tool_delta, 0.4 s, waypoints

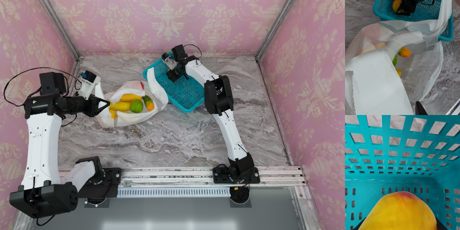R 13 836 727, -27 84 47, 70 -16 70, 65. L -257 612 390, 54 67 51, 81 -25 -53, 28. Camera 872, 1 88 48, 100 -1 0

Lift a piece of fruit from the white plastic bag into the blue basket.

R508500504500503500511 L500500500500500500491
